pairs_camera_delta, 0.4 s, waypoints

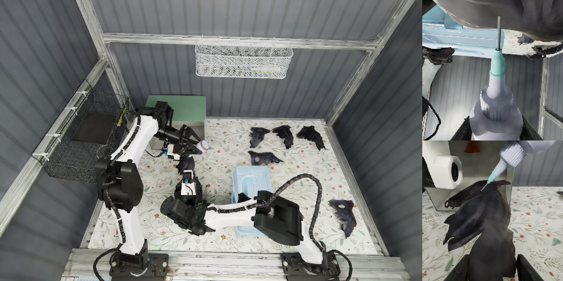R -84 158 825, -2 -62 78, 100 -1 2, 46. L -46 26 782, 87 39 32, 6 -71 70, 43. Camera 877, 1 -62 -78

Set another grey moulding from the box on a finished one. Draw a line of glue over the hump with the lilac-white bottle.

R: rotation rx=+0.1 ry=+0.3 rz=+0.5 grip=-11 | L: position x=-5 y=-7 z=+8 rotation rx=+0.0 ry=-0.3 rz=-0.4 grip=-6
